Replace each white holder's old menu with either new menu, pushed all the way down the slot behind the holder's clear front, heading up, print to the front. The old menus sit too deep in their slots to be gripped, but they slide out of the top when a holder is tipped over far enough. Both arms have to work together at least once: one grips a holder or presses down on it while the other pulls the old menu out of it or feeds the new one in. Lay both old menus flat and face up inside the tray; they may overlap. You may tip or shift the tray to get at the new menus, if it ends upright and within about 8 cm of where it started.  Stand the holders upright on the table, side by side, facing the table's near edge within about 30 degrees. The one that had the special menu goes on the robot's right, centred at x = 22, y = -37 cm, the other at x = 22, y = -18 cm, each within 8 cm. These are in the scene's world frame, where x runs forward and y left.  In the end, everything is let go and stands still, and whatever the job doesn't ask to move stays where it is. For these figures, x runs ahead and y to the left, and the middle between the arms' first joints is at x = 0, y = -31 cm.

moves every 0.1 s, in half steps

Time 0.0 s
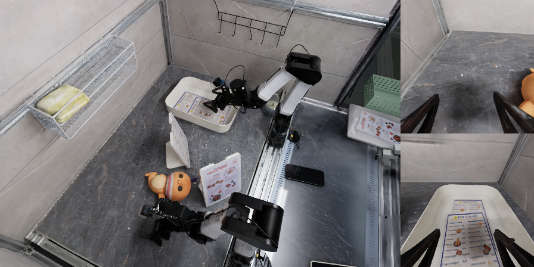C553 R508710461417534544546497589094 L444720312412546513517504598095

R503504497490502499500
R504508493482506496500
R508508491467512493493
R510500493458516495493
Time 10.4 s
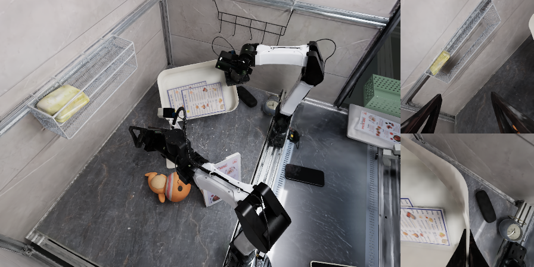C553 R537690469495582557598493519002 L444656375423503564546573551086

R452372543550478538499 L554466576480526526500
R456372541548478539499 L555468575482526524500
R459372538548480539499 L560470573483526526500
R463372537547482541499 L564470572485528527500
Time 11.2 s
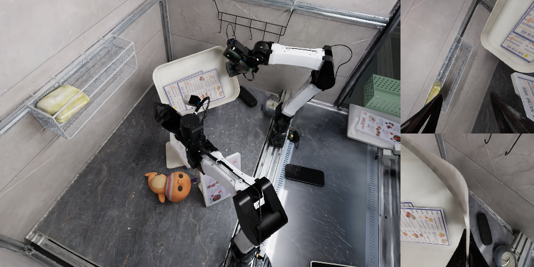C553 R534674475475563573592490539002 L462653394441502580540587527083

R477370523541488546499 L568478562489524523500
R479378518536490547499 L554480551492520520500
R483368514538492549499 L554486548492520520500
R487364513540492551499 L557488548492520520500
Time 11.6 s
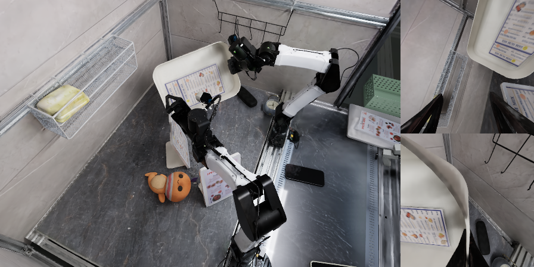C553 R533668476467554578588489545002 L472654402449503586535592518081

R494358509541492552499 L570486555492524523500
R493366507536494552499 L561482549494522520500
R493368504533496552499 L560484545494520520500
R494372503530498552499 L562488545493520521500
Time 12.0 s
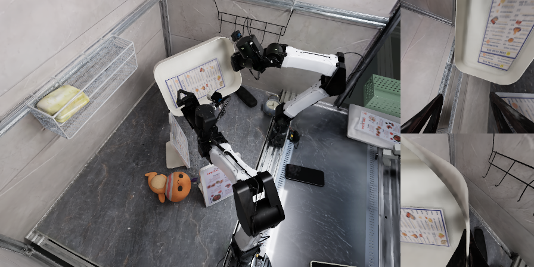C553 R534662476461545581586487549002 L480655409458504591530595510081

R500374500529498551499 L574492551492524523500
R503380500524500549499 L564490544494520520500
R503390503520502551499 L560494539494520520500
R499400504516504549499 L554494537494516520500
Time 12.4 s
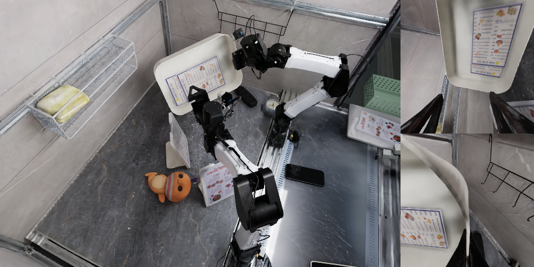C553 R534657475458538582585485551002 L492658415468506595522598501081

R497406506514504548499 L555492538494518520500
R497410503512504548499 L552490535496516518500
R497410503512504548499 L543490528497514517500
R496414504510502547499 L530488521499510513500
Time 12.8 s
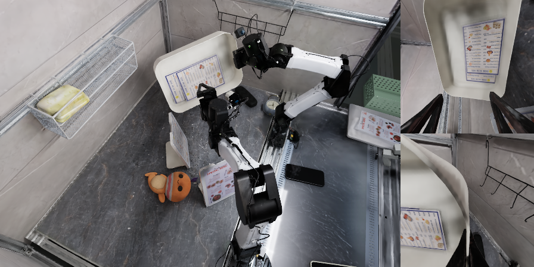C553 R535654475457535583586487550002 L499659420474508596514599496081

R493424504509502542499 L523488523500508511500
R489440506506502534499 L520484523500506511500
R486454506504502527499 L518484524500506511500
R487464504503502520499 L518484524497504511500
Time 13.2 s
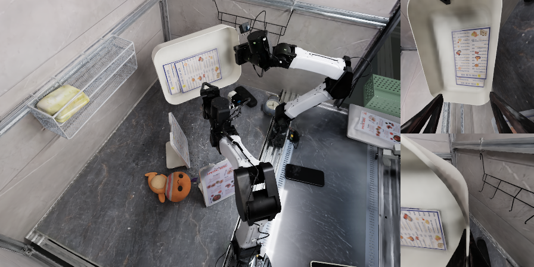C553 R535649475454528584587496549002 L502660422477508597510599494081

R490470504504500516499 L516484524497504511500
R492478503503500511499 L514486523497504511500
R493490501501500507499 L511488517499502510500
R496498499 L507488513500500506500
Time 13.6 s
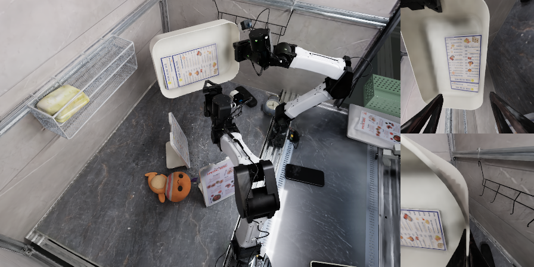C553 R534645476452524585587501549002 L504660424479510597505599491081

L504486510
R500504500 L503484508
R500504500 L501482507
L501482507
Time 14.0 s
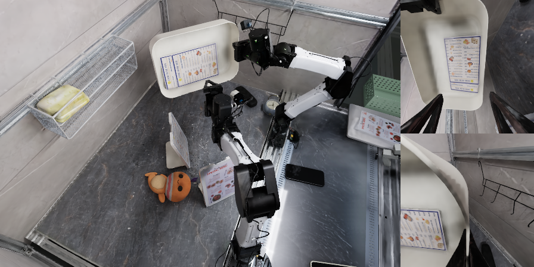C553 R534646476452524585587501549002 L504660425478510597505600491081

L500484506
L500492503
hold
hold
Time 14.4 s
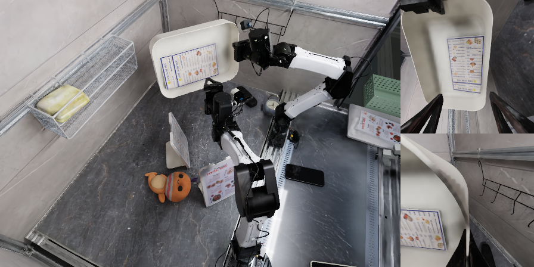C553 R534646476452524585587501549002 L504658425478508597504600492081

hold
hold
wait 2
L500500514
L499502527
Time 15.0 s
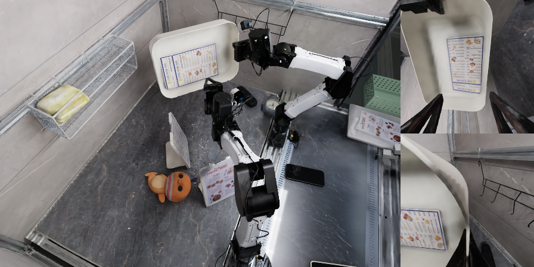C553 R534646476452524585587501549002 L504658426478509597504600492081

R504512501504498501499 L496504547
R507520501510498504499 L492506557
R506520500510498504499 L493506541
R506524500514496506499 L495504537
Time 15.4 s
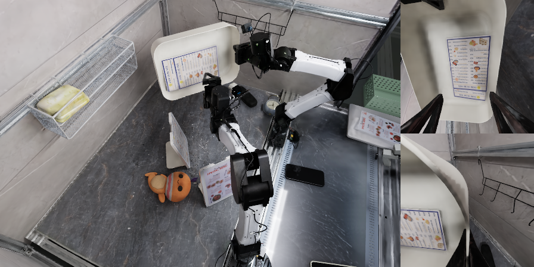C553 R535649476452522585587500549002 L503660435478509597504600492081

R503518503517496511499 L496504533499502501500
R506518503518496513499 L495498537
R503508503514496511499 L496504527
R499500501516494513499 L496508521
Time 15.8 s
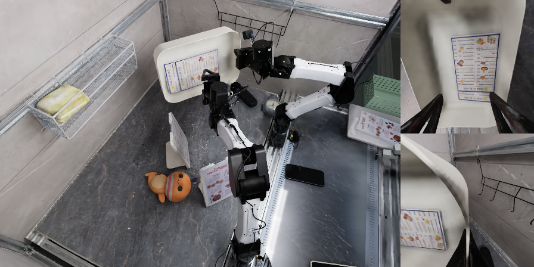C553 R536653476451515586587499549002 L502660440478508597503600492081

R497498500516494515499 L497506517
R499504499517492514499 L497504520
R497506497514492511499 L499504518
R494502497517492511499 L499504513
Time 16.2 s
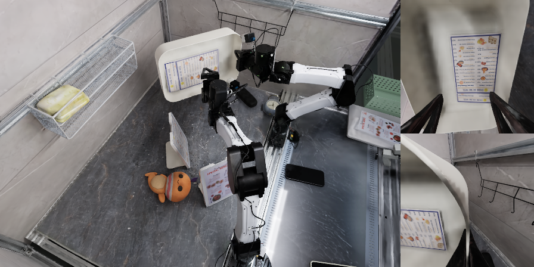C553 R537655477451509586587500550002 L502660443478508597503600492081

R493498496518492513499 L500504506
R493498496521494513499
R494496497524494513499
R494492497526494514499
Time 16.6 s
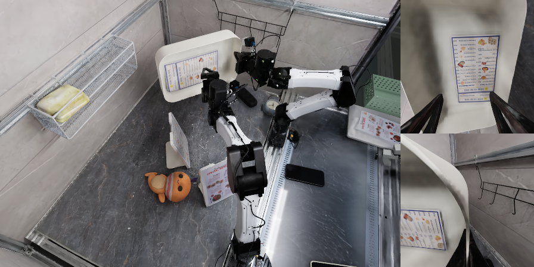C553 R536657477450500587587498550002 L502660443479509597503600492081

R497490497524494515499
R497486494524494515499
R497486494520494514499
R494488494516492510499
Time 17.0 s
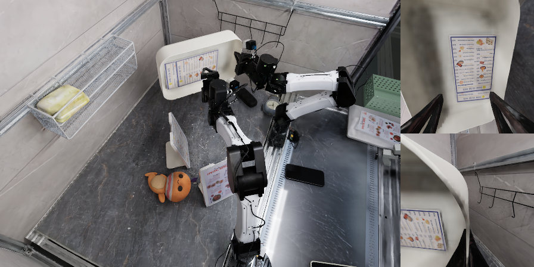C553 R537657478451490586587499550002 L502660443479509597503600492081

R494490494511492506499
R494496494508492503499
R493502493507494501499
R493508493506494500499
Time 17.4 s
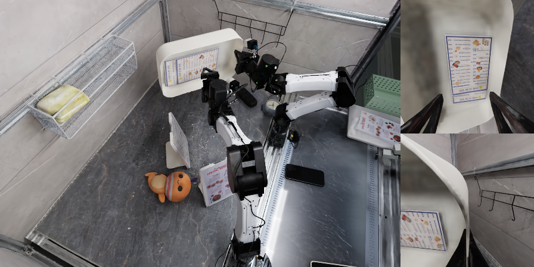C553 R537655478450486586587500550002 L502660443479509597503600492081

R493508496504494499499
R494504497
R496500499
hold
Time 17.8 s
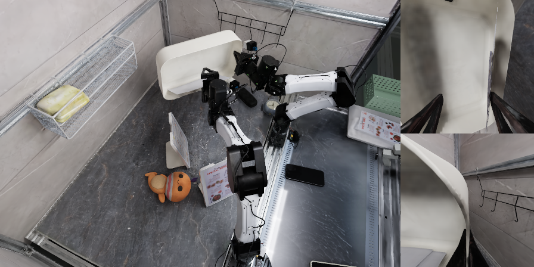C553 R536655477448485584585498553002 L502660443479509597503600492081

hold
hold
R501504501
R501504501
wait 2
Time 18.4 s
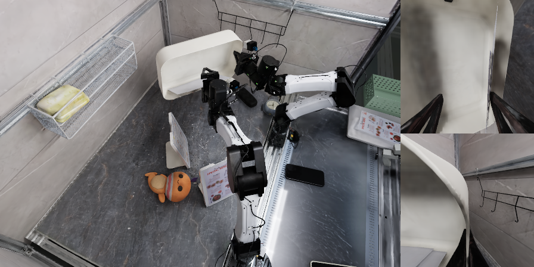C553 R536655477448485584585498553002 L502660443479509597503600492081

L500508500494500497488
L500514500489500494488
L500526500479500490476
L500536497473498487482
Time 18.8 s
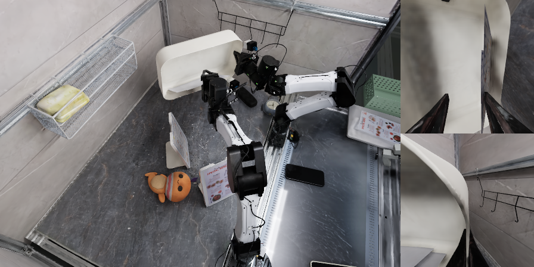C553 R536655477448485584585498553002 L502661444479512597504599488061

L499546499469498483475
L499552499466498483484
L499546499470498485491
L499544499473498485484
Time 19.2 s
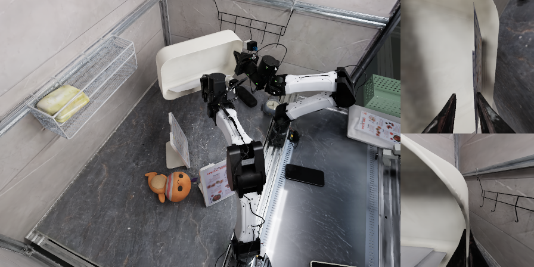C553 R536655477448485584585498553002 L502665444480527594510596474033

L497542497473498485484
L497538500474500486492
L496538499474500486491
L497538497474498486491
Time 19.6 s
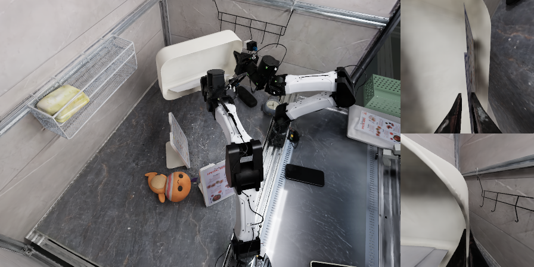C553 R536656477448485584585498553002 L502667446482537591514593465016

L499534496480498489483
L499528493486498492487
L499524490490498493500
L497514494494498494500
